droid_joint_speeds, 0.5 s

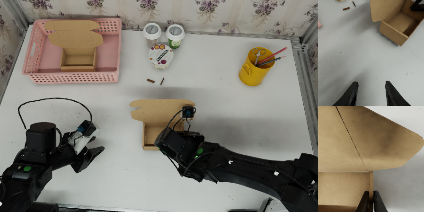R joints 55 91 44 -16 33 50, 260 -81 58, 67 0 -74, -2 -100 -2, 5. L joints -8 52 19 -17 32 31, 220 186 83, 48 -59 -65, -77 -64 1, 40. Camera -24 -2 842, 44 0 -90, -1 -100 0

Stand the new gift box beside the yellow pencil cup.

[-0.42, -0.25, -0.16, 0.06, -0.15, -0.31, 1.00, 0.00, 0.00, 0.00, 0.00, 0.00, 0.00, 0.54]
